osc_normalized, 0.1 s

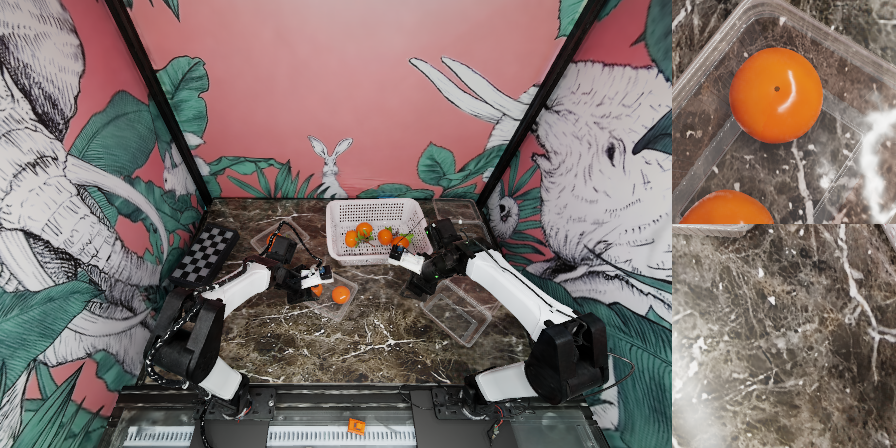R 277 -157 151, 16 41 -90, 90 -43 -3, 81. L 280 112 86, 12 -59 -79, -99 -12 -6, 40. Camera -122 61 882, 64 -1 -77, 0 -100 1

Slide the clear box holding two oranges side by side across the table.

[-0.035, -0.022, -0.036, 0.007, -0.008, 0.045, -0.69, -0.041, -0.073, 0.001, 0.003, -0.004, 0.051, 0.15]
